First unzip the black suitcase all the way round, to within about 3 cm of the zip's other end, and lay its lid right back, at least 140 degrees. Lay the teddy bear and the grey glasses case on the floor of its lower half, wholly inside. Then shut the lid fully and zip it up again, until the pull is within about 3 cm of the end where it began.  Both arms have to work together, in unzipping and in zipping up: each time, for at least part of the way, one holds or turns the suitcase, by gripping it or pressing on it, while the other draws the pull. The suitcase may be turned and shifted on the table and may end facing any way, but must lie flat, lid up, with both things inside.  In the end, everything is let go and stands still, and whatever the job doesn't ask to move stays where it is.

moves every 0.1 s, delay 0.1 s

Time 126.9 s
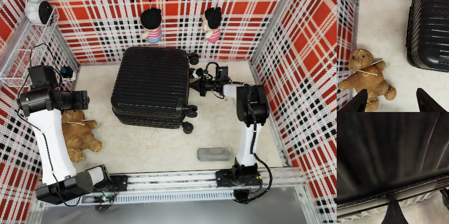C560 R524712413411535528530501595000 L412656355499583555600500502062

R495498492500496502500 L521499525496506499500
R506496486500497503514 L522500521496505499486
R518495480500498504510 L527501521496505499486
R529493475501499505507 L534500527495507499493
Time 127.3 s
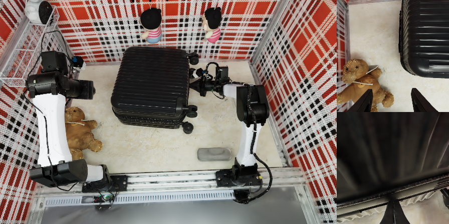C560 R525713412411535527530502595007 L419655364504585553600500493048

R524486480503499505500 L525503520495504499500
R511478476507500505500 L525505518495504500487
R496477468508499506500 L529506515495504500487
R488480458508499507500 L537505520495506500493
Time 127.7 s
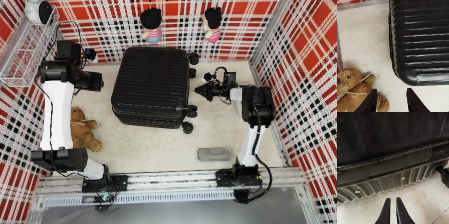C560 R533715406411534530533506594011 L427655372508587549599499485035

R488479472508499506500 L530506516496504500500
R489478475511500507500 L529509514495503500488
R490477474513501508500 L531510512495504501488
R490481464512501509500 L538508515496505501494
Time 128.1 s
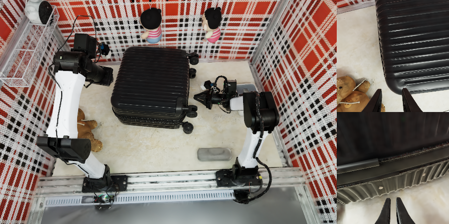C560 R531715395410530531534506594011 L438655379512588546598499478024

R492479475512501507500 L532509511496504501500
R491475478513501507505 L531512509495503501489
R490474476514502508505 L533512507496503502489
R488477467513502509500 L540513509496505502494
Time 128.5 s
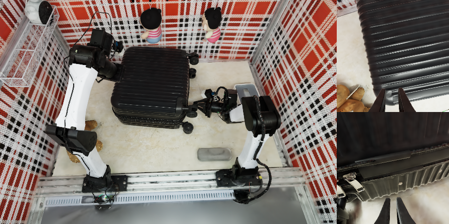C560 R529716385409523533536505593013 L448657383514589543596499472013

R491479476511502507500 L533512506496504502500
R492475478511503507500 L532514505496503502489
R493475476510504507500 L533515503496503502489
R491478466507504508500 L540515503496504502500
